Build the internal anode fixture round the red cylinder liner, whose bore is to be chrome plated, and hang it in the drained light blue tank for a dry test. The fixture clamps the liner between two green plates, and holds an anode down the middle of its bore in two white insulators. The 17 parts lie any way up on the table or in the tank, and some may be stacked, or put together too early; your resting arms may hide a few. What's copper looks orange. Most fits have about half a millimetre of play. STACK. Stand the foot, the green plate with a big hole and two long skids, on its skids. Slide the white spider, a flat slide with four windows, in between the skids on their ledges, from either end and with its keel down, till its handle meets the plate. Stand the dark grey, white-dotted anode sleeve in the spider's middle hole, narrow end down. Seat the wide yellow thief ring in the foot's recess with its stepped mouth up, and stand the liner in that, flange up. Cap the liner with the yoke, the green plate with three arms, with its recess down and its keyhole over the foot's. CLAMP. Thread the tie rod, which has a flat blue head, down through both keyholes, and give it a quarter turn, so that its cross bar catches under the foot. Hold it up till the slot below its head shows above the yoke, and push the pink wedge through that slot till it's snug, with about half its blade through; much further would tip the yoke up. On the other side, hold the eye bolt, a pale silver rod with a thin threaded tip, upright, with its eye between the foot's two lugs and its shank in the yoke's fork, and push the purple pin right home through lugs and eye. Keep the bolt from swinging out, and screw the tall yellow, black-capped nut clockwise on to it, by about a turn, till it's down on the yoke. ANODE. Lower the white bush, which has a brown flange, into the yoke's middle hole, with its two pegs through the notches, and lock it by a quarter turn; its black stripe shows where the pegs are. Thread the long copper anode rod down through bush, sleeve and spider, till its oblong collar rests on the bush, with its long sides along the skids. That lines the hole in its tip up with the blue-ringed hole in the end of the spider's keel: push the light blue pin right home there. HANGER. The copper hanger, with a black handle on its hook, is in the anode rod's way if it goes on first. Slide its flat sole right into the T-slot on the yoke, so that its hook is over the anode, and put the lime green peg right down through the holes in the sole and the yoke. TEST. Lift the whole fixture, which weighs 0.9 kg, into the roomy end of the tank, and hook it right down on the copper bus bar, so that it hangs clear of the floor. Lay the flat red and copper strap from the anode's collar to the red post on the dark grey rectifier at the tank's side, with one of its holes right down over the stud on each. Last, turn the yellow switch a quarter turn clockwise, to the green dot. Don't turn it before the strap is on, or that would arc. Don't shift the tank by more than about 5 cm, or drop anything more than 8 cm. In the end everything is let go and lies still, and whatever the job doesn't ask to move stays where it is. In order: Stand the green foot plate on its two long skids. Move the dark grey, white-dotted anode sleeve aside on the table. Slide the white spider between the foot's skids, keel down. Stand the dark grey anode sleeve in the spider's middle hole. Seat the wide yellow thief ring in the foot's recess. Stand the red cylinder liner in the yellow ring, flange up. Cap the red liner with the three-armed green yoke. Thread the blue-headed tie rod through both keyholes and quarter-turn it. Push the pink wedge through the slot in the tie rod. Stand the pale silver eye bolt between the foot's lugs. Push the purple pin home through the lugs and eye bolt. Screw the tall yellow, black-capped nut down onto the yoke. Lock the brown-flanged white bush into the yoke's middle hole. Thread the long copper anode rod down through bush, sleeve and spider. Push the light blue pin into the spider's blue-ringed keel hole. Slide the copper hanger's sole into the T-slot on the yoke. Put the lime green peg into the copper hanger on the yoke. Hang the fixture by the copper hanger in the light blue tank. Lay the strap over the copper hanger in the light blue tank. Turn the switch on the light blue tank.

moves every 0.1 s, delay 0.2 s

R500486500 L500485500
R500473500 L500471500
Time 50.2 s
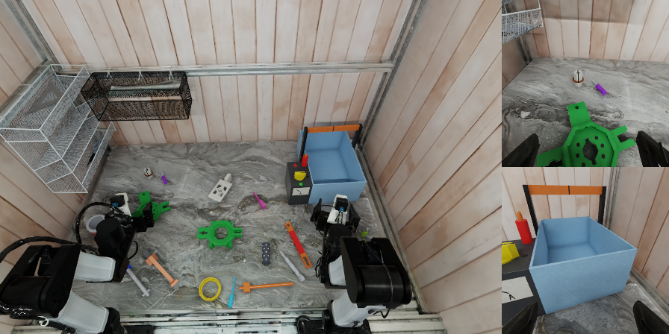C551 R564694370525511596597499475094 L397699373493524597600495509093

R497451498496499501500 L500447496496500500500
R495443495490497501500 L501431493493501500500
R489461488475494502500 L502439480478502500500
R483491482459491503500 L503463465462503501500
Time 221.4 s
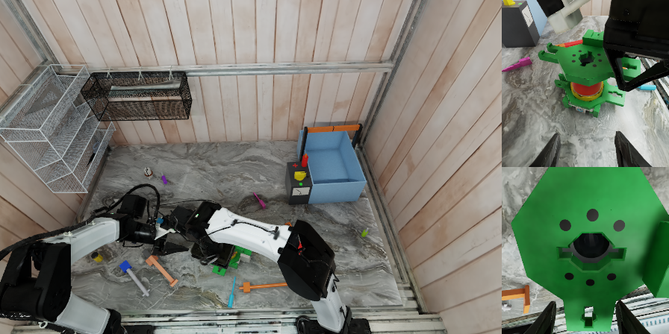C551 R470699324500600501595501469059 L447697340590544502502500400051

R504483497 L465507504455470517500
R504483497 L462513503452467518500
R503487497 L459517501451464518500
R503493497 L458518499451462519500
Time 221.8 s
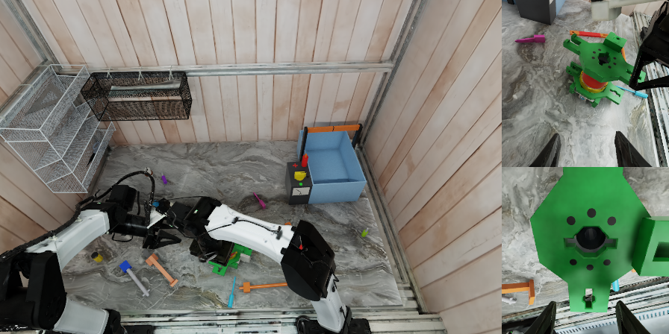C551 R470694324500600501595501469059 L440693342583555507525474407051

R503497497 L457518496452462518500
R502498498 L457517493454462518500
R501498498 L458514490457463517500
R501498498 L460512488460464517500
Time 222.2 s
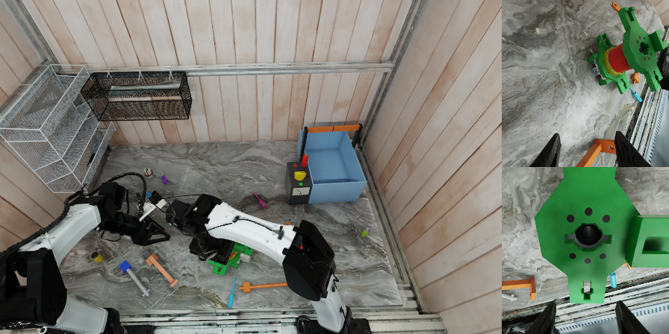C551 R470693324500600500595500469059 L428696343570571507560447440051

R501498499 L461509486462464516500
R501498499 L461508484463464517500
R500498500 L459506481462462518500
R500498500 L458504478461461519500
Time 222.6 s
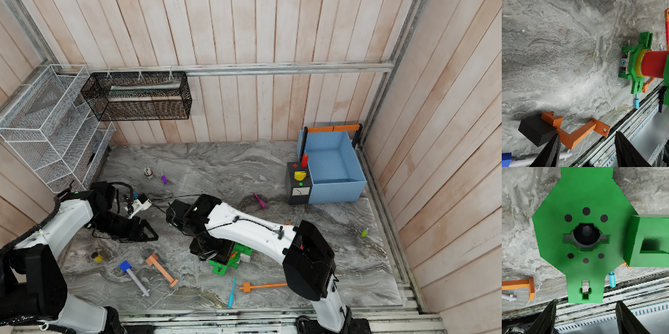C551 R471693324501600500595499469059 L417699340556583502582444486051

R500498500 L455503474461459520500
R500498500 L454502469460457521500
R500498500 L457509467462459522500
L460516468464461521500
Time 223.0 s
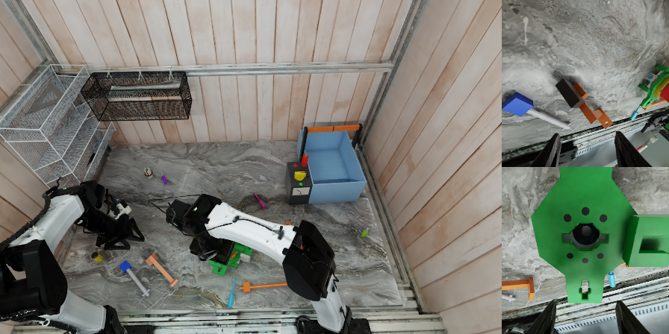C551 R471693324501600500595499469059 L405699336543590494586462534051

L471523474472472516500
L481526480479481511500
L490528484486490507500
L494527489490494504500
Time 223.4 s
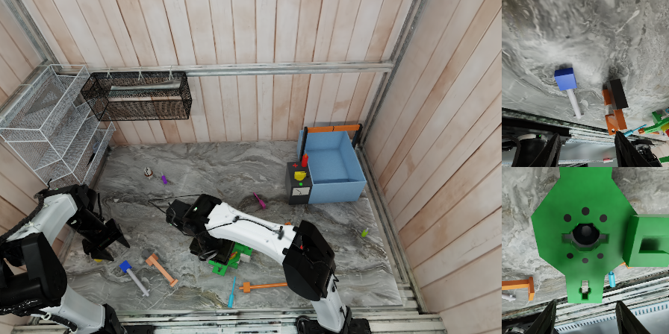C551 R471693324501600500595499469059 L395704330531593481572489569051

L495527493493496503500
L495527494494497502500
L496520494495498502500
L496512494495499502500
